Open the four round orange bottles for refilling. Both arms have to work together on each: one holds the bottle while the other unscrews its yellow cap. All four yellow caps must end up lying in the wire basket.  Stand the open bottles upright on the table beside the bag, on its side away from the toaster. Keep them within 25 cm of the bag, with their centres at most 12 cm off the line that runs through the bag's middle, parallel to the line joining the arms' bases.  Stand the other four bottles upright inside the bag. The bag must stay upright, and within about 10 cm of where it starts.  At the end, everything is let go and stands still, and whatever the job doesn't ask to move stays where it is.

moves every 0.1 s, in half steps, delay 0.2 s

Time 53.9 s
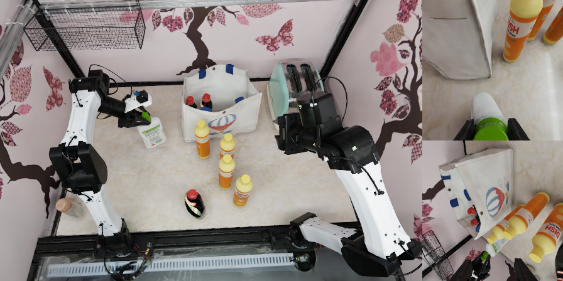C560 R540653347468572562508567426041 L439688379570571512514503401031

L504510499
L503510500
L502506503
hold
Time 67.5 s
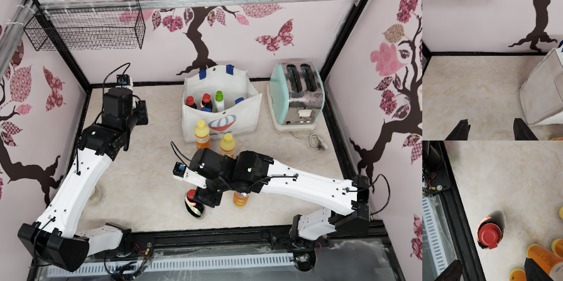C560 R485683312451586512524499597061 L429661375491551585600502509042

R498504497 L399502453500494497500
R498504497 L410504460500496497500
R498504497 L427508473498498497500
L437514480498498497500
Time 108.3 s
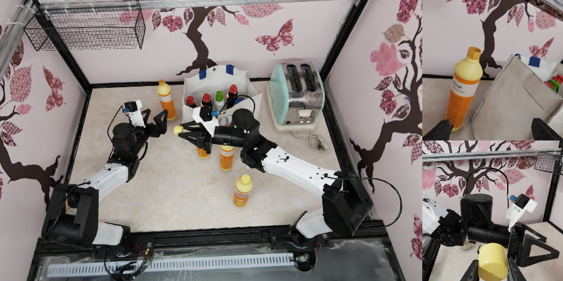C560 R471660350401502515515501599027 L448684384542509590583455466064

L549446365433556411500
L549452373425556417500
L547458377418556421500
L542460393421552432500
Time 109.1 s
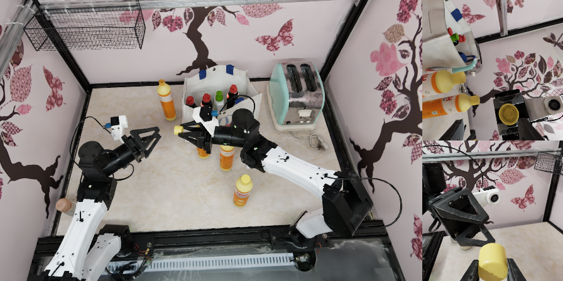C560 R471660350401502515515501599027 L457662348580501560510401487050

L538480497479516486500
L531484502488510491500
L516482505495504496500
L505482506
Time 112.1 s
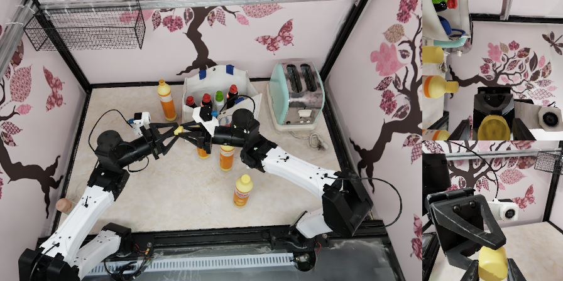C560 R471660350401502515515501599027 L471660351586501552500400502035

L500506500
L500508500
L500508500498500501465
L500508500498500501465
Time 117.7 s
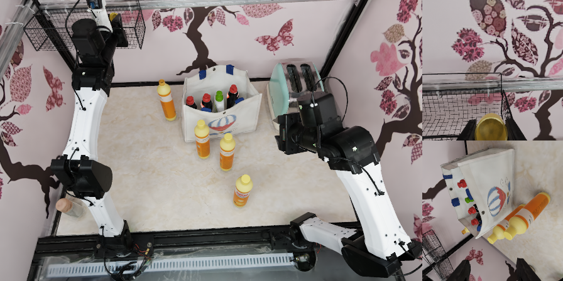C560 R540653347468572562508567427045 L423620429502499600600500498027

L496512531
L496518531
L496526531
L496538531490500500490
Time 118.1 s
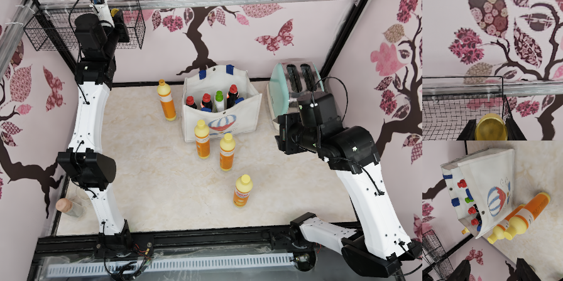C560 R540653347468572562508567427045 L423620434502499600600500498027

L495548526486500501490
L496552518484502499490
L497554510484502499490
L496538505490502500490
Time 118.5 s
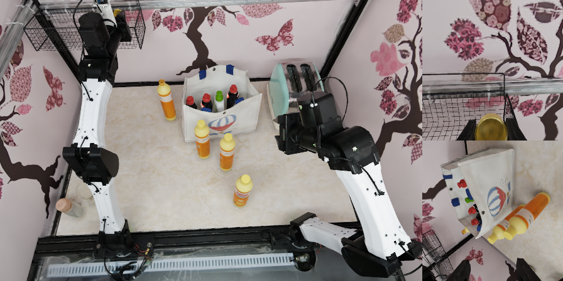C560 R540653347468572562508567427045 L423625438502503600600500498027

L498532504490500500490
L498518501
L499510498
L500508500
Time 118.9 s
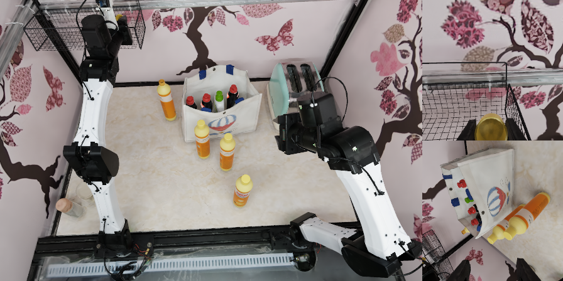C560 R540653347468572562508567426045 L422629439501507600600500499027

L500506500
L500506500
L500506500
L500504500
L499504498
L500504500
L500504500
hold
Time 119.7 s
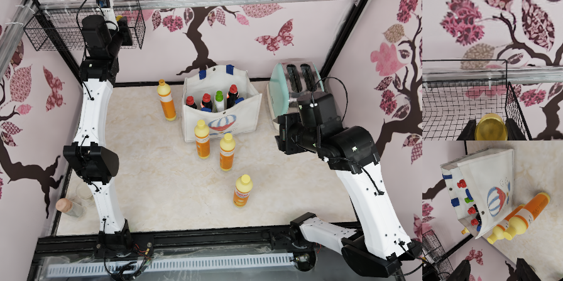C560 R540653347468572562508567426045 L422630439501509600600500499027

hold
L499500498500502500518
L499498498502502499518
L500496497503500500516
L500492497
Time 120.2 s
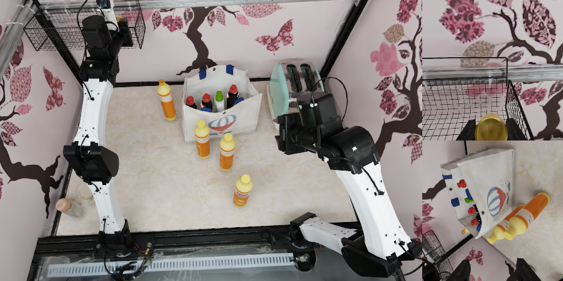C560 R540653347468572562508567426045 L422631439502509600600500498043

L502492496
L501494494
L502476479
L501458462504500499500
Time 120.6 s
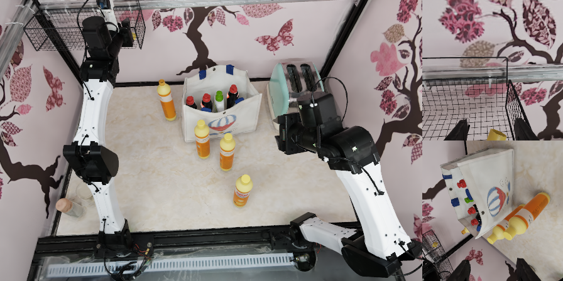C560 R540653347468572562508567426045 L422631439502508600600500498043

L504450452
L506444448507502500500
L508448451508502501500
L510464457507504500500
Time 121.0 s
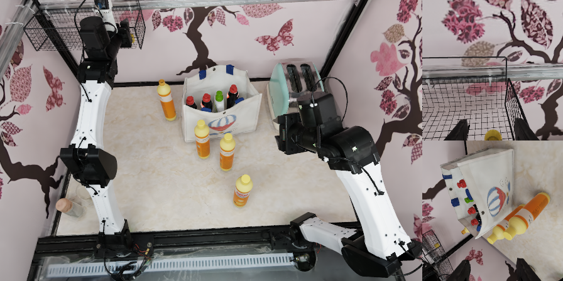C560 R540653347468572562508567426045 L422627434502508600600500498043

L515480464506506501500
L519484468506508501500
L525480466508508501500
L527474462510510500500
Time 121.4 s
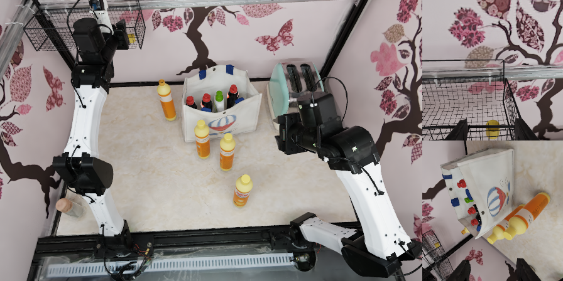C560 R540653347468572562508567426045 L422626428503509600600500497043

L531474454513512500500
L537472449514514499500
L545476441516518501500
L551478434517520500500
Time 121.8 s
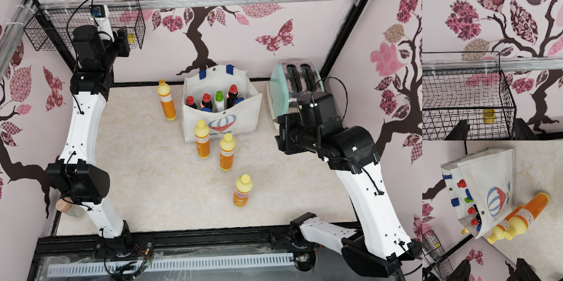C560 R540653347468572562508567426045 L424628422506510599600500494043

L563494417517526500500
L572506406516530501500
L582524396514536502500
L586534395514538502500
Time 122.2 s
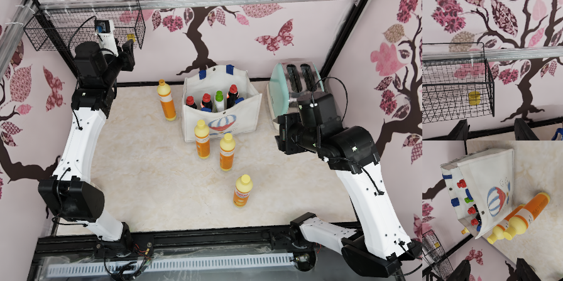C560 R540653347468572562508567426045 L432634409516510598599499484043

L589546395511538502500
L590554400510538503500
L588554401510538503500
L585556401510538503500
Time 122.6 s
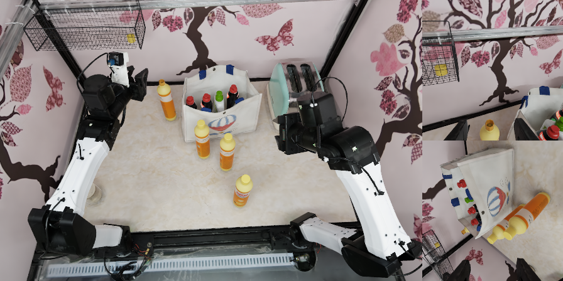C560 R540653347468572562508567426045 L444646391533511594594498467043

L584556399510536503540
L584556399510536503540
L585556401510536503521
L582556403508534501500
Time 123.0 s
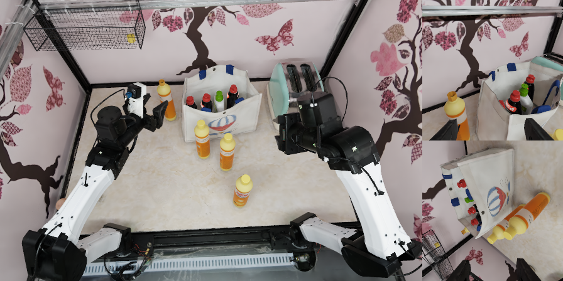C560 R540653347468572562508567426045 L457661373550513585586498449082

L582560406508534501500
L579560405508532501500
L580564407506530501500
L580564410506528501500
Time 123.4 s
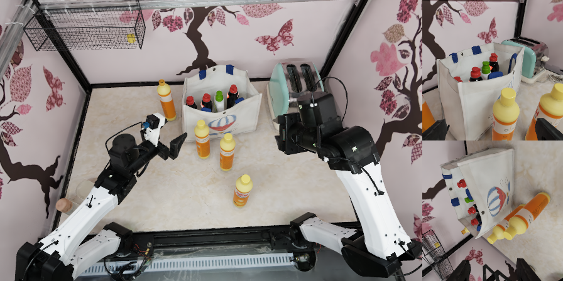C560 R540653347468572562508567426045 L471675356566516573574498433083

L580568407504530502500
L580570404502530503500
L579564403503530500500
L579560405506528498500
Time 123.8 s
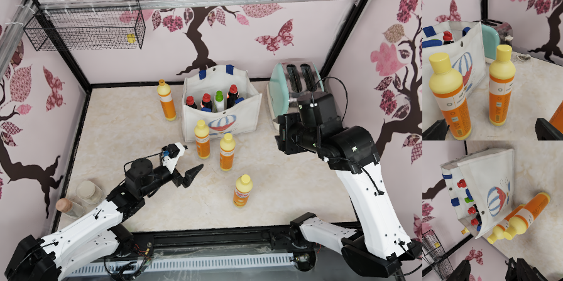C560 R540653347468572562508567426045 L484691337580521557558498419083

L573554417506522495500
L572544426507520492500
L564522449506512488500
L562508466506508485500
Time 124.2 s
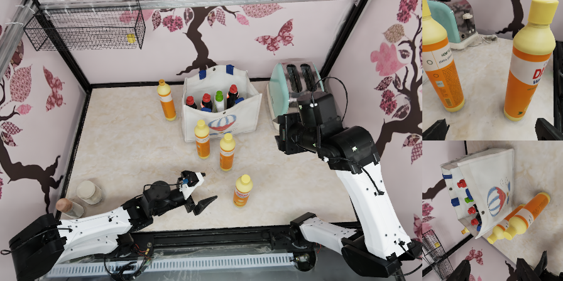C560 R540653347468572562508567426045 L497707319588528540541500409083

L553490490507502482500
L546484505507500482500
L534472512505498484500
L527464510505498484500
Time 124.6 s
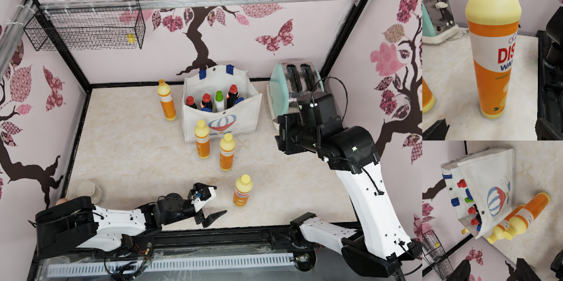C560 R540653347468572562508567426045 L503714314589528535536501407083

L523460508506498485500
L519468506504498489500
L518474504503498490500
L518476504503498490500
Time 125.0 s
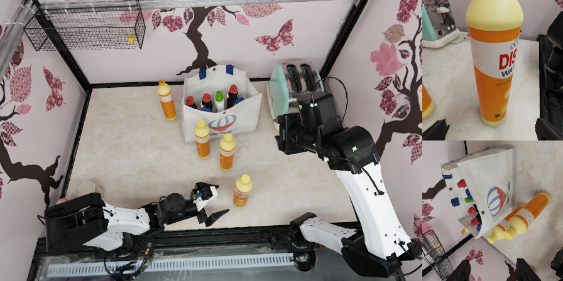C560 R540653347468572562508567426045 L505713315590525536537501407083

L514482505502498493500
L508492504
L504498502
L502500499
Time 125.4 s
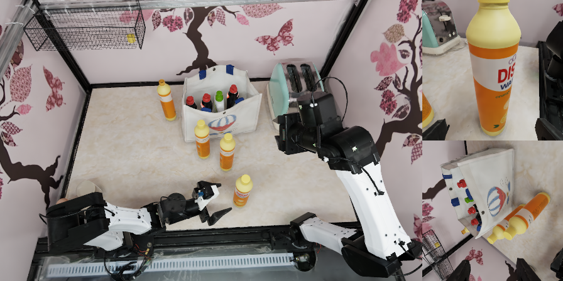C560 R540653347468572562508567426045 L507710315591521537538501407083

hold
hold
hold
hold
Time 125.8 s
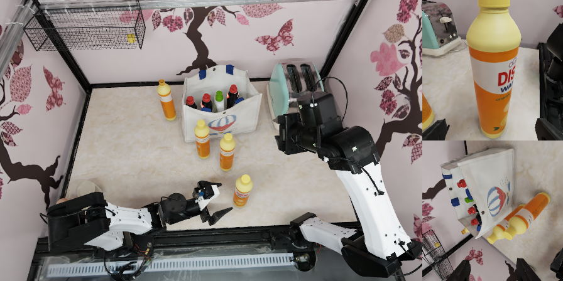C560 R540653347468572562508567426045 L507709315591521537538501407083

L506502501500502497500
L512502503502502493500
L526506508504502489500
L538502511505500484500
L550496517507500482500
L557490519508500481500
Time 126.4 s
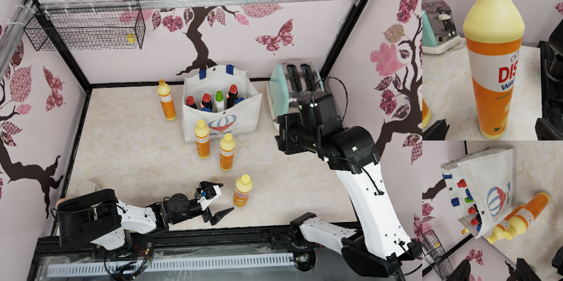C560 R540653347468572562508567426045 L510714316591521537538501407083

L553486520507500482500
L543490517505500486500
L532496513504500492500
L526502511
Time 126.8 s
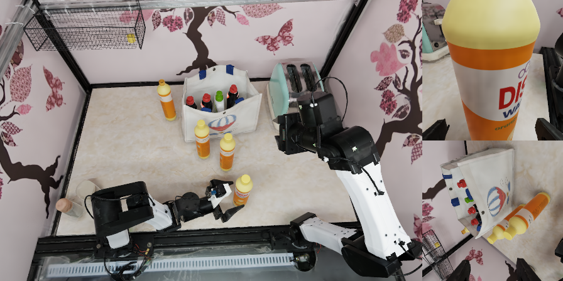C560 R540653347468572562508567426045 L519715320592514537538500407083

L515504506500500497479
L505506504500500500479
L500504500500500500488
L498504501
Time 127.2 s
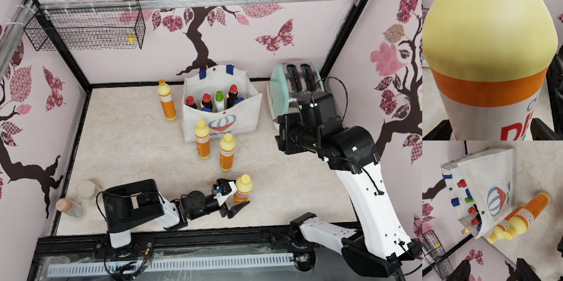C560 R540653347468572562508567426045 L523714321592511538538500407063

L498504501
L497504500
L497506500500500500460
L497504500500500500460
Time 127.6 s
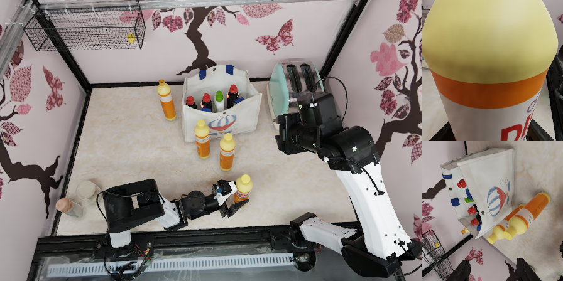C560 R540653347468572562508567426045 L523714321592511538538500407062

L497504500501500502460
L497506500500500503460
L497506500500502503460
L499506498500502503460
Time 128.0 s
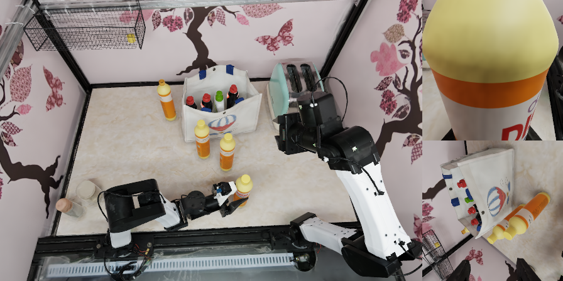C560 R540653347468572562508567426045 L523714321592510538538500407046

L502468499502502496490
L504432499504502492490
L504434499504502492490
L504436499504502489490
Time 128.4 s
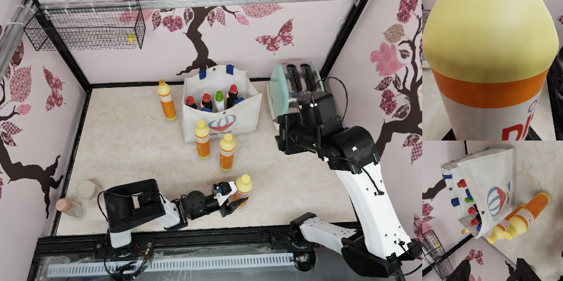C560 R540653347468572562508567426045 L523714321592512538538500407046

L508436501507502482490
L510436503508500481490
L511436502508502481490
L510436503508502481490
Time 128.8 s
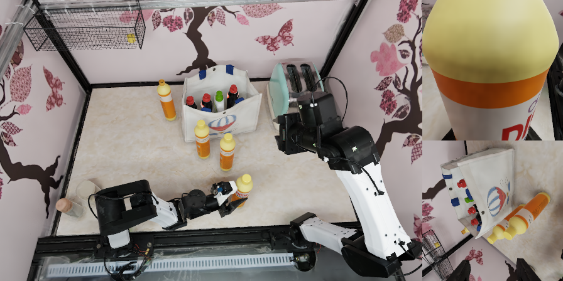C560 R540653347468572562508567426045 L522714321591516537538500407046

L507416502506500478490
L505396504502500473490
L493412518496498471490
L484438532489494468490
R488510484494492499500 L469460546493488478490
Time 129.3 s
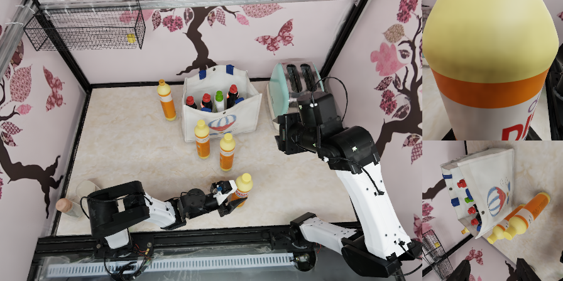C560 R540653347468572562508567426045 L522708320592513537537498407046

R476518471490486497500 L458464547500484487490
R453536445482472493500 L453454541522482503490
R442550423476464491500 L452440536540482520490
R438558411470462487500 L454444535553482533490
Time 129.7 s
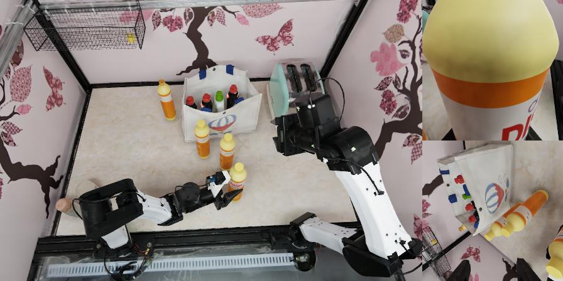C560 R536654344464573558514566426045 L516709327589516543544494410046

R440558410471464484500 L453466538555482546490
R451552422474470485500 L459496539549484551490
R462550433476476485500 L467512535540486553490
R476542448482484486500 L475506534534490542490
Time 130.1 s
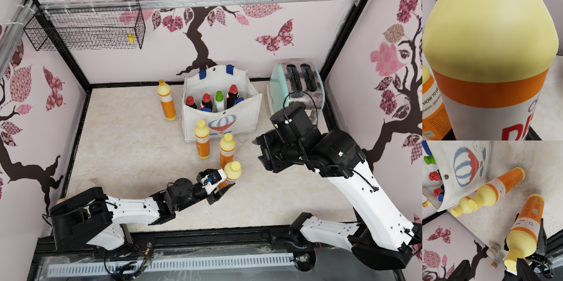C560 R524662331456581539538556426045 L509703331583521552547523415046

R479534456485488486500 L483488530531494532490
R491524472487494490500 L495470526525496514490
R502518486491502492500 L502454523521496502490
R511510492495506494500 L510448520517496492490
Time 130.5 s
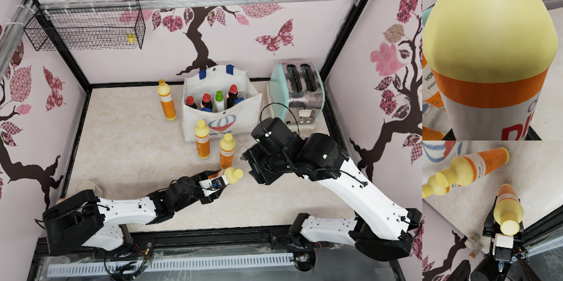C560 R518667324457586528549549427045 L504711332575537555540542418046

R512508493496506495500 L512444519516496488490
R512508493496504495500 L512442519514494485490
R514508495496504495500 L512442519514494485490
R512506496496504495500 L512446516512496486490
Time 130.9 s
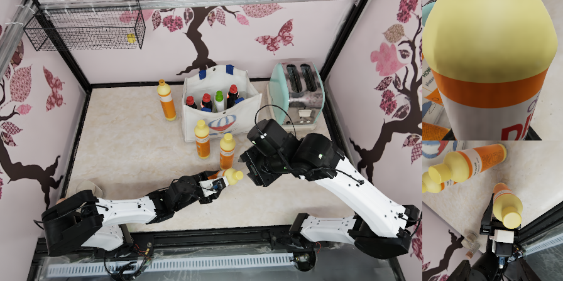C560 R518667323458586528549547427045 L503711333574538556538545419046

R510502497 L510458513510498487490
R506500498 L506474508506498491490
L502488503504500495490
L501496502
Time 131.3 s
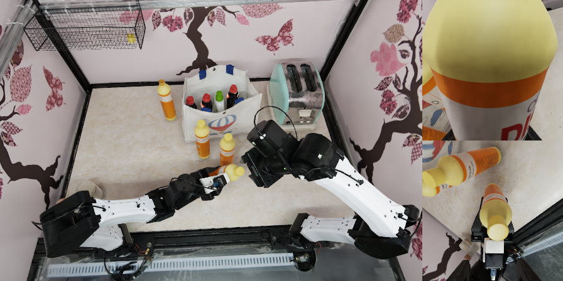C560 R519668323460588527549545425045 L505705335575531559542546422046

hold
R498496501
R498496501
L500504497
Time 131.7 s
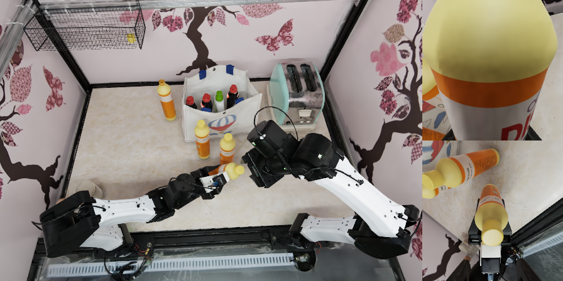C560 R520669323461588527548545425045 L505704335575529559543547423046

L500504497
L500504497
L499504498
L500504497
L499504498
L499504498
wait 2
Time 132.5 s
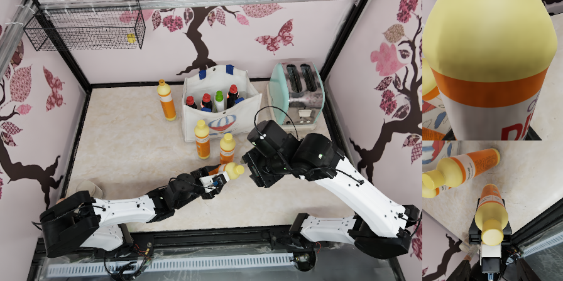C560 R520668323460588527548545425045 L505704335575529559543547423046

R492516509
R483532518502500503500
R479546518
R479552518500498500500
R478540517
R479534516
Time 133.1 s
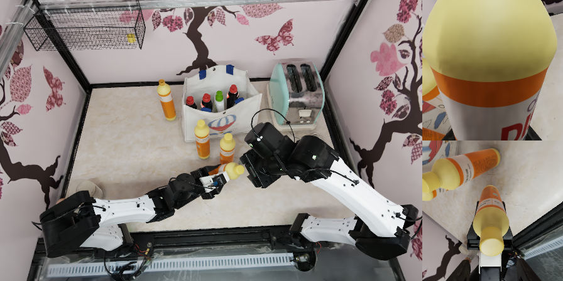C560 R518674324461588527548545425046 L505704335575529559543547422046

R484524509501498502495
R489518506500498500495
R494510505
R497512502
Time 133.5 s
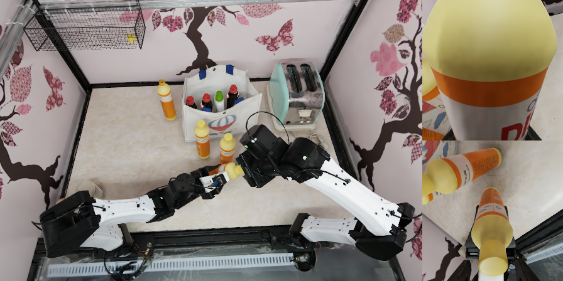C560 R516676326460587528547546425041 L505704335575529559543547422046

R497512502
R497514502
R498512501499498498494
R497510500499498498494
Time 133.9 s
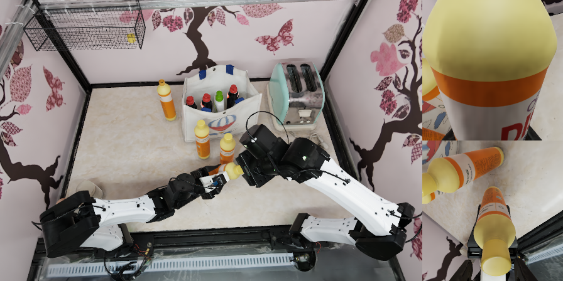C560 R516677326459587528547546425041 L505704335575529559543547422046

R497506500
hold
hold
hold
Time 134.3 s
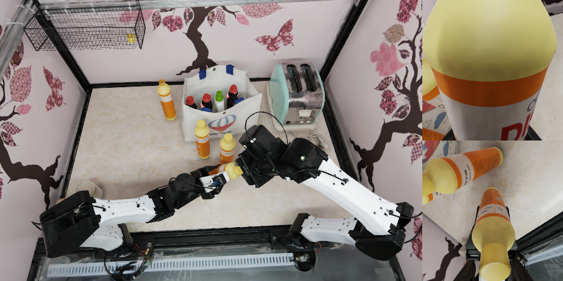C560 R515678326460587528548546425036 L505704335575529559543547422046

R502500499499500498464
R502500499500500500464
R500498500500500500473
R500498500500500500473
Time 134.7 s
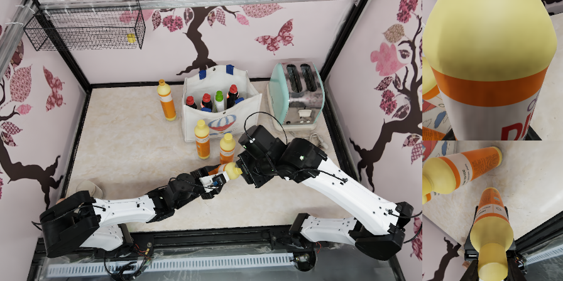C560 R515678326460588527548545425027 L505704335575530559543547423046

R500498500500500500473
R500498500520458487490
R500498500540414473490
R500498500558380461490
R500498500566360455490
R500498500571352451490
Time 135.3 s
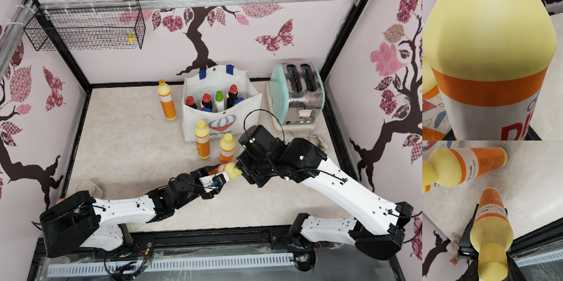C560 R515678326460588527571548448027 L505704335575530559543547423046

R500498500573348450490
R502496499573346450490
R502496499573346450490
R502494499573346450490
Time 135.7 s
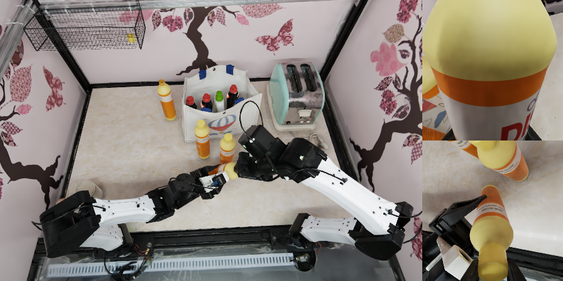C560 R516678326460588527591534524027 L505704335575530559543547423046

R502490499574346452490 L503496500
R500490497574346452490 L504492499
R500488497574344452490 L506490501
R503488498574344452490 L506490501
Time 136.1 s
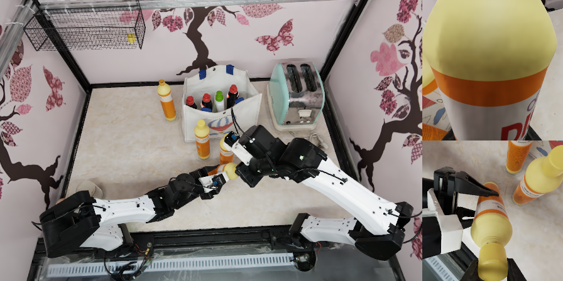C560 R516678326461588527551496586027 L504706335574531559542547422046

R503488498574346452490 L506490501
R502488496574346452490 L504490502
R502488496573346450490 L504490502
R503488498573346450490 L504490502
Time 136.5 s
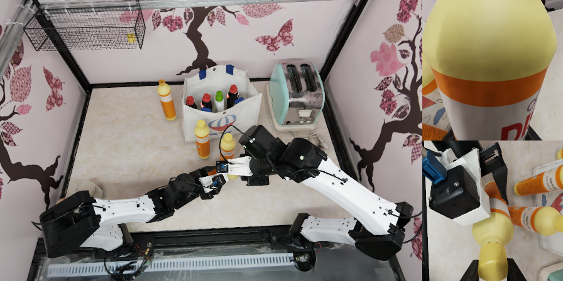C560 R516678326461588528476461589027 L504706335574531559542546422046

R503490498573346450490 L504490502
R505488496553388465490 L503494500
R506486495533430477490 L503496500
R511474492517466490490 L503496500
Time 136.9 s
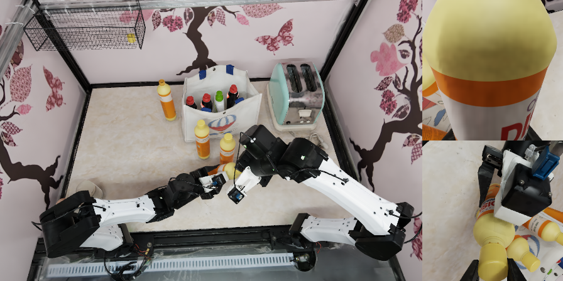C560 R516678326460587528419452534027 L504705335575530559543547422046

R518464487508484494490
R525452484503492498490
R528448481
R522464486
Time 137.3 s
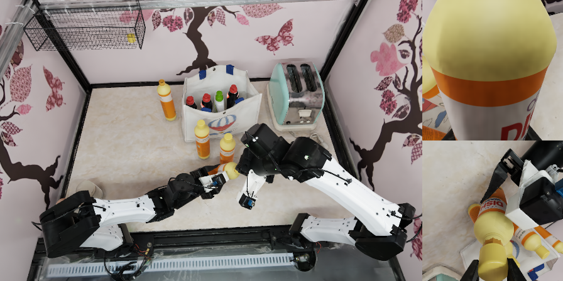C560 R517673325459587528413453519027 L505704336575529559543547423046

R518484487 L498504501
R513500490496500495490 L498504501
R510500493 L498504501
R508498494 L498504501
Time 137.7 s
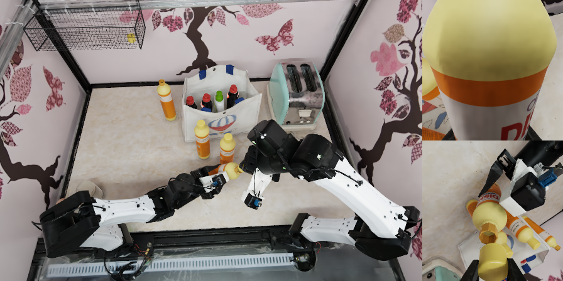C560 R519669324459586529413453517027 L505704335575529559543547423046

R508498494 L498504501
R506496495 L498504501
R503496498 L498506501
R502496499 L498506501
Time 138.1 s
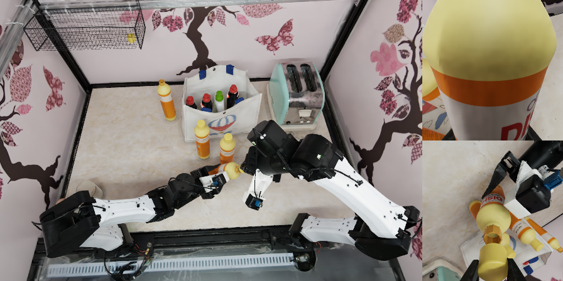C560 R520669324460587528413454517027 L505704335575529559543547423046

L497506500
L497506500
L497506500
L498504501
